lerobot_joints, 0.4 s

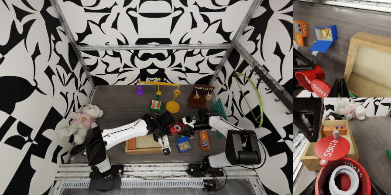R joints 0 84 44 -49 -71 -90, 221 -149 147, 1 94 -33, 100 -1 1, 66. L joints -62 96 82 -51 7 106, 156 -58 170, 5 -42 -91, -15 90 -42, 0. Camera -123 63 903, 62 -1 -78, -1 -100 0
{"right_j1.pos": -0.4, "right_j2.pos": 84.2, "right_j3.pos": 43.9, "right_j4.pos": -49.5, "right_j5.pos": -70.8, "right_j6.pos": -90.2, "right_grip.pos": 74, "left_j1.pos": -62.5, "left_j2.pos": 95.7, "left_j3.pos": 81.8, "left_j4.pos": -50.9, "left_j5.pos": 6.8, "left_j6.pos": 106.3, "left_grip.pos": 0}

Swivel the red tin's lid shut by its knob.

{"right_j1.pos": -0.4, "right_j2.pos": 84.2, "right_j3.pos": 43.9, "right_j4.pos": -49.3, "right_j5.pos": -70.8, "right_j6.pos": -90.2, "right_grip.pos": 62, "left_j1.pos": -57.0, "left_j2.pos": 100.2, "left_j3.pos": 86.8, "left_j4.pos": -52.1, "left_j5.pos": 8.8, "left_j6.pos": 110.9, "left_grip.pos": 0}
